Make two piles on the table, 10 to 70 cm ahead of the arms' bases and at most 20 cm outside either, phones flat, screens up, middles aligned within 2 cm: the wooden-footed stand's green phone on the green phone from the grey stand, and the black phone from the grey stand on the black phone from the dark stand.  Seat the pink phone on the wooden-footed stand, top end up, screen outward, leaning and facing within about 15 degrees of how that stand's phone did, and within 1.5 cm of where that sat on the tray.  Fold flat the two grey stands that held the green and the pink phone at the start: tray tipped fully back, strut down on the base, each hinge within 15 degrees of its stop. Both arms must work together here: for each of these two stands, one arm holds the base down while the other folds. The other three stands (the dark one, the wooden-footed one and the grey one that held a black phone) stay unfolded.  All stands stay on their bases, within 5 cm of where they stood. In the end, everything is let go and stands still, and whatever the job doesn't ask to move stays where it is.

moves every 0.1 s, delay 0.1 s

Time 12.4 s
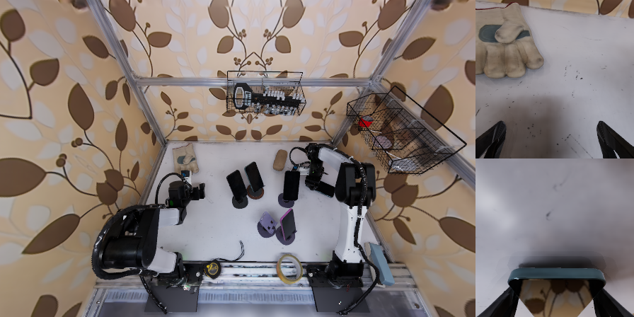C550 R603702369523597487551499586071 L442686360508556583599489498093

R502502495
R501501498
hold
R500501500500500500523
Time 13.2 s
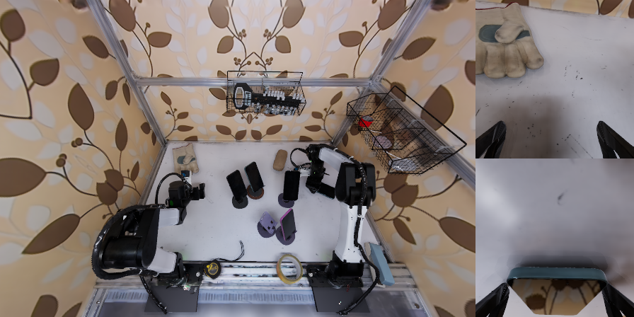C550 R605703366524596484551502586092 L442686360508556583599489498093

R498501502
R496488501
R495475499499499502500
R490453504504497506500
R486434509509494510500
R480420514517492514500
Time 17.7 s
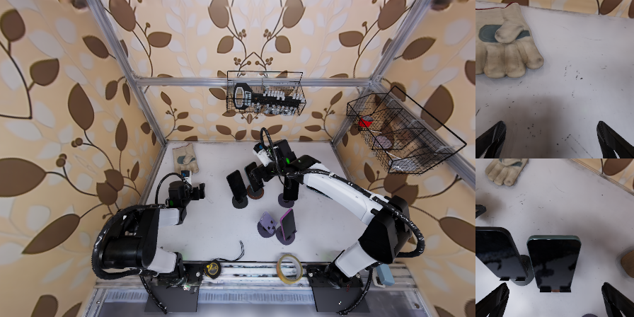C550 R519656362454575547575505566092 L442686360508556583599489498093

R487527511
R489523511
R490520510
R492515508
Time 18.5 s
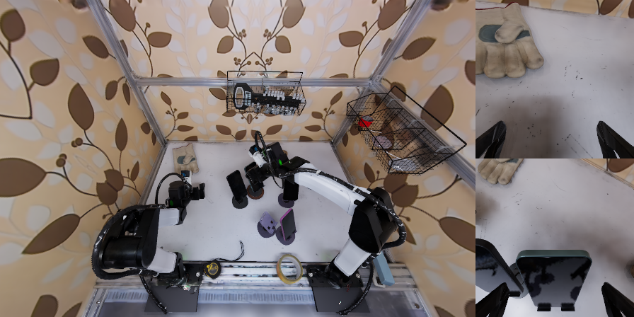C550 R516664366454576546576506565092 L442686360508556583599489498093

R492514507
R493511506
R494508505
R494507505
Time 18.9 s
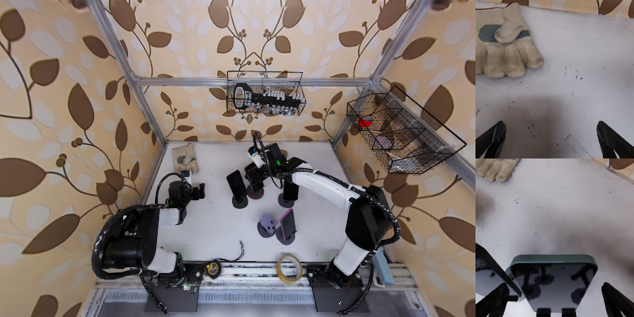C550 R515666367454576546575506565092 L442686360508556583599489498093

R494507504
R496507503
R498505501
hold
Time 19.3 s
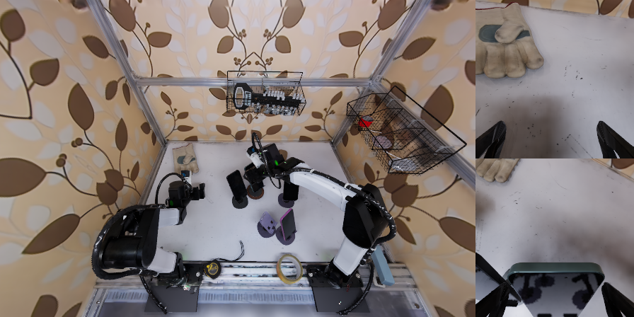C550 R514667368454576546576506565092 L442686360508556583599489498093

hold
R500500501500500500460
R500500500500500500460
R500500500500500500460
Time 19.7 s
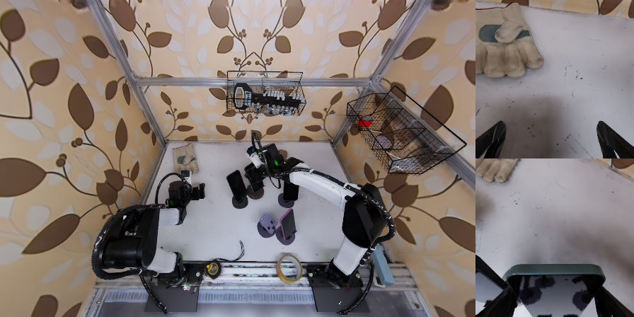C550 R514668368454576546576506565074 L442686360508556583599489498093

R500500500500500500460
R500500500500500500460
R500500500500500500460
R498490504
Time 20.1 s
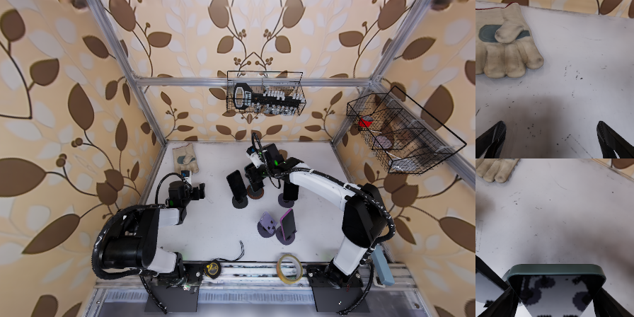C550 R514668368454576546576506565071 L442686360508556583599489498093

R495479508
R499458502501500498490
R505441494503500496490
R523435480502500489490
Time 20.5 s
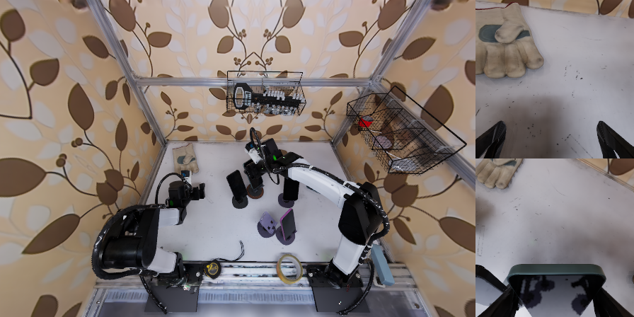C550 R512661371455577546576505565071 L442686360508556583599489498093

R539435468500499482490
R557434468502498476490
R568432471504496473490
R577440484506497473490
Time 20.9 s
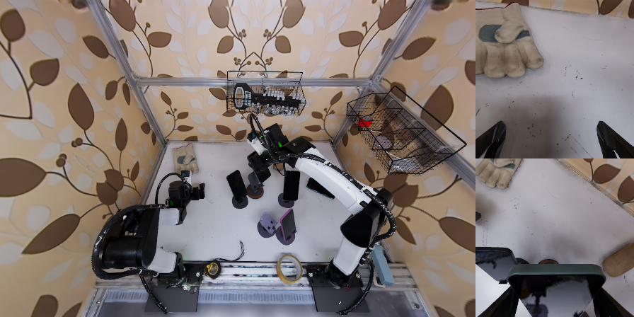C550 R519642367465581548575494565071 L442686360508556583599489498093

R582450495507498474490
R589470505506500475490
R590482509504500475490
R586498509501500476490
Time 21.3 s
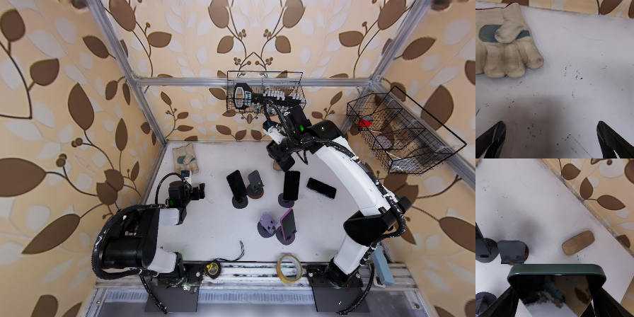C550 R541629369483583554572473564071 L442686360508556583599489498093

R583505510499499478490
R578518507495499480490
R575529504491498481490
R569539501488498483490
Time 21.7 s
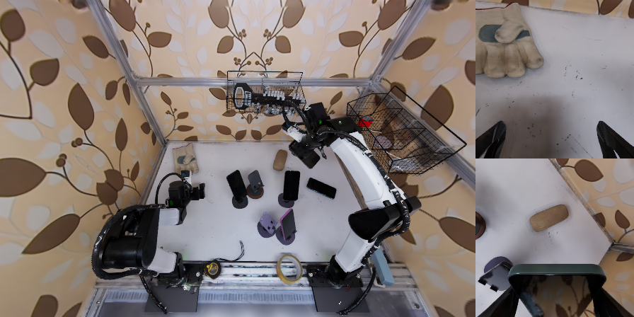C550 R567634375502587550567462563071 L442686360508556583599489498093

R563544501486497485490
R557553500482496487490
R553562498479495488490
R547571494475493490490
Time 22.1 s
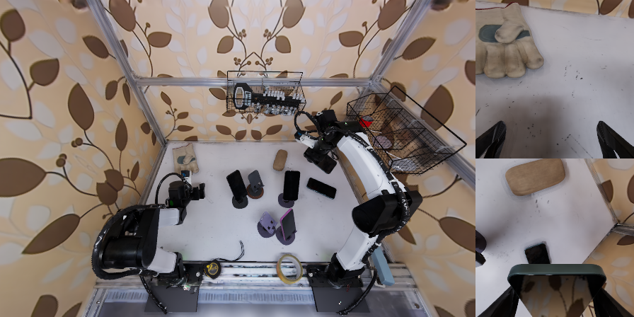C550 R587648376514592536563463569071 L442686360508556583599489498093

R543575488472492492490
R535571485473492495490
R528567482473492496490
R520558479476493498490
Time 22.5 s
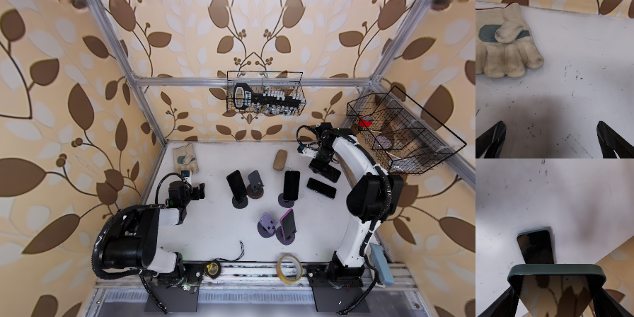C550 R599671375519597513558478579071 L442686360508556583599489498093

R515551478478493498490
R511541477481494499490
R510535478484495499490
R508529478485496499490
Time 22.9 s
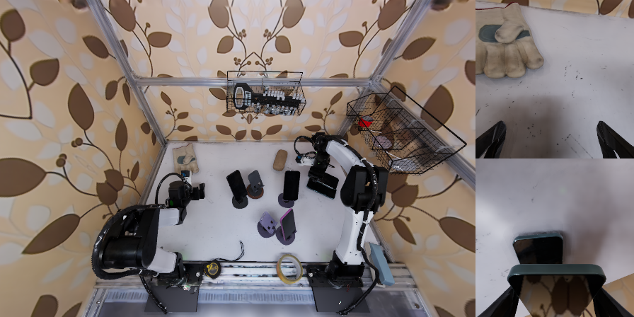C550 R603687373519598498553491584071 L442686360508556583599489498093

R508525478486497499490
R507517479488498499490
R507510480490499500490
R507505480492499500490
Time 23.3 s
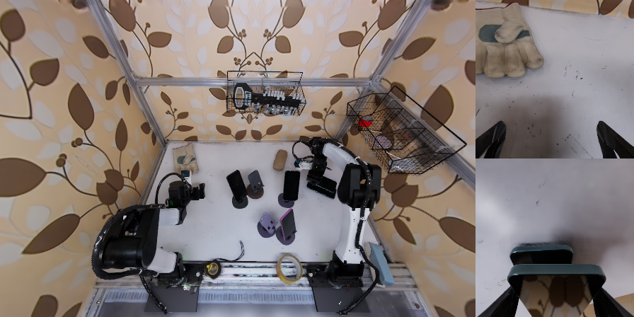C550 R603694372520598493552496586071 L442686360508556583599489498093

R507503480492499500490
R506503480492499500490
R505502481492499500490
R505500482493500499490
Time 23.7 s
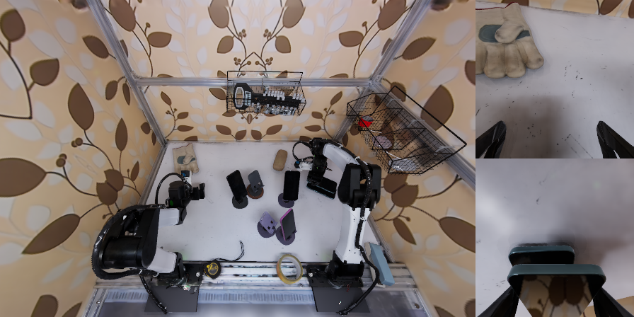C550 R604695371519598491551497586071 L442686360508556583599489498093

R503499486494500499490
R502497491496500499490
R501496496
R500497499
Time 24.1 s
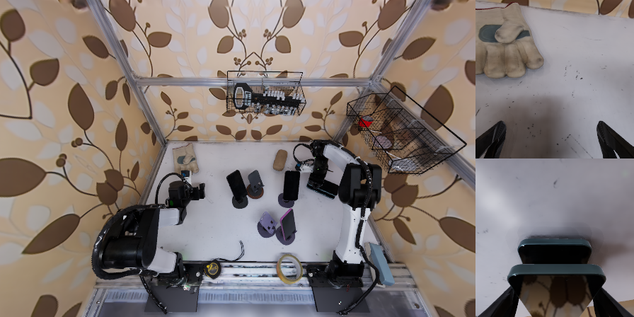C550 R605695367520597486551502586071 L442686360508556583599489498093

R500497501
R500497502
R500498503
R500498503
R500498503
R500498503
R500498502
R499498502
R500498502
R500498502
R500498502
R500498502
R500498502
R500498502
R500503502
R500506502
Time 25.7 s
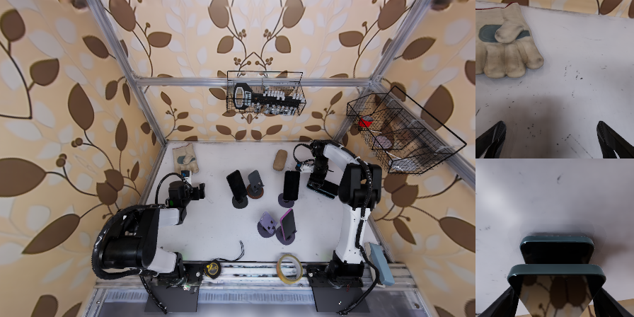C550 R605695366520597485551503586071 L442686360508556583599489498093

R500509501
R500511500
R500514498
R500516496
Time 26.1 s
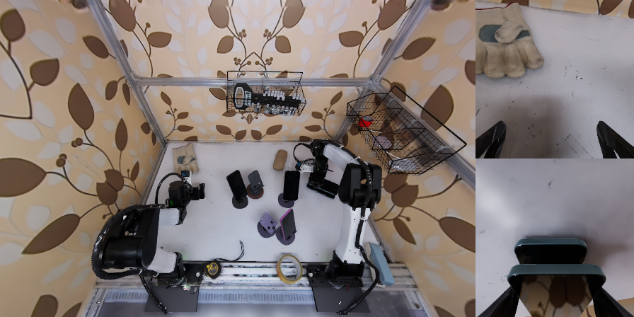C550 R605695368520597487551501586071 L442686360508556583599489498093

R500517494
R500516494
R500515494
R500514494
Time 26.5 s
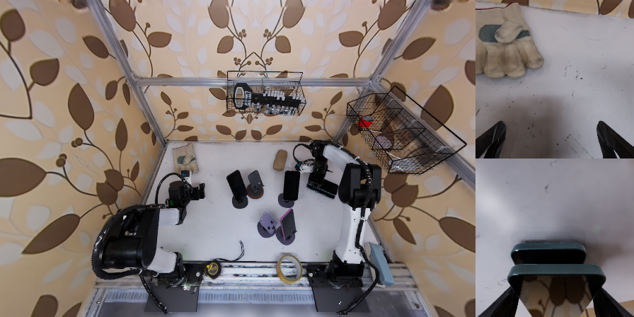C550 R605696368520597489551499586071 L442686360508556583599489498093

R500513493497500500490
R500513493497500500490
R500513492496500500490
R500510494497500500490
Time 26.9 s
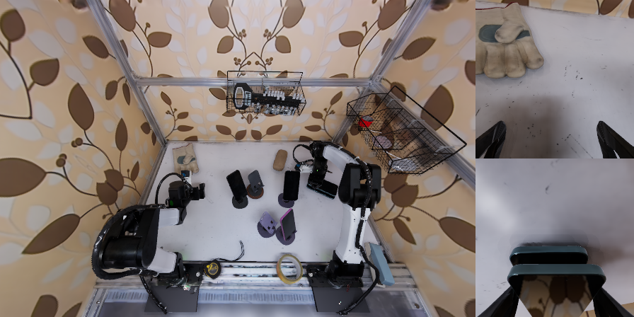C550 R605697368520597489551499586071 L442686360508556583599489498093

R500507497
R500506498
R500505498
R500505498
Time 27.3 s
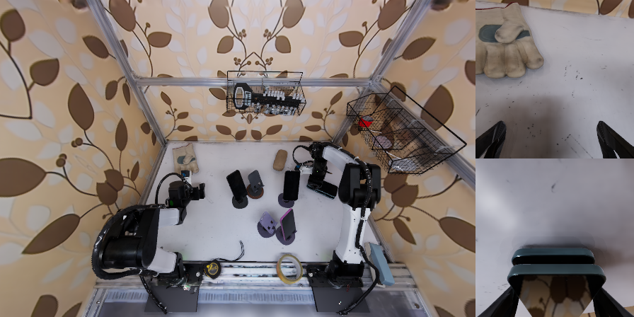C550 R605699367520597487551500586071 L442686360508556583599489498093

R500504498
R500504498
R500502499
hold
R501500500500500501523
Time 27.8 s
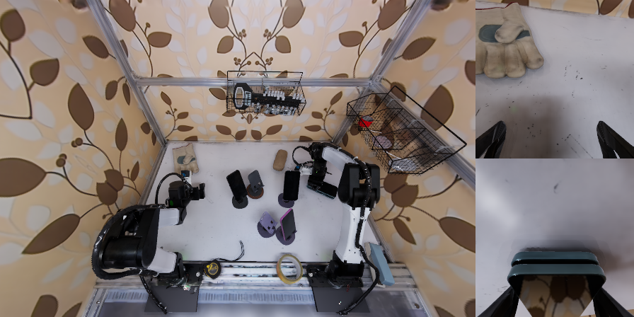C550 R605700367520597486551501586071 L442686360508556583599489498093

R500500500500500501523
R500500500500500500521
hold
hold
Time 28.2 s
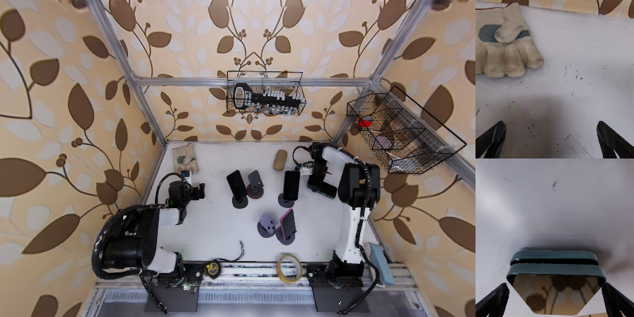C550 R605700367521597486551501586092 L442686360508556583599489498093

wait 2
R497488498499499502500
R495475496497499502500
R489454500502498506500
R483436507507497509500
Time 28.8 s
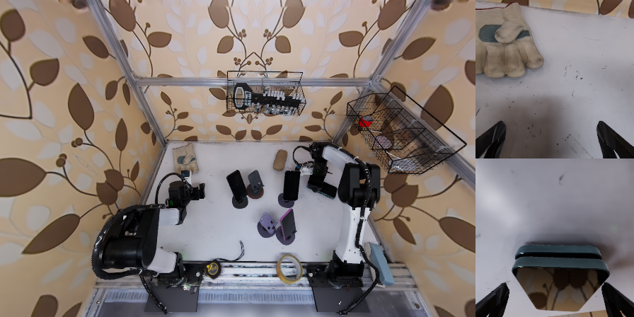C550 R605697366521597485551503586092 L442686360508556583599489498093

R475423511514496513500
R470412515519495515500
R463407515523495517500
R457409515524494519500
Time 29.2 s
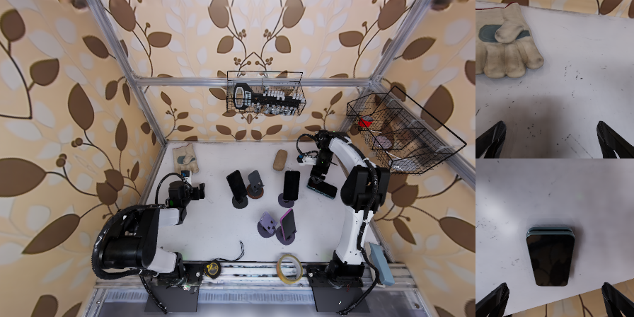C550 R601679371512599497550497586092 L442686360508556583599489498093

R449415510525494521500
R444418508525495522500
R438421503526497524500
R433421503527499525500
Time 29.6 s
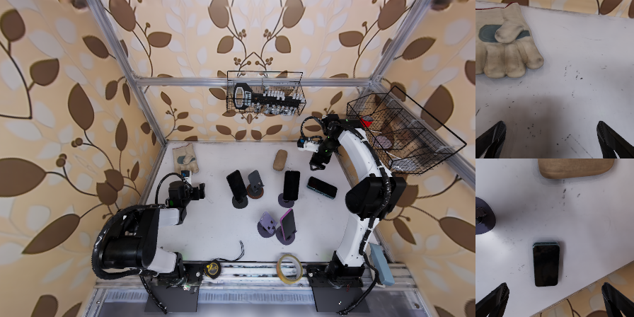C550 R588657375495598518548486587092 L442686360508556583599489498093

R429429496526502526500
R426439490523504527500
R424455484519507527500
R423463483517509527500
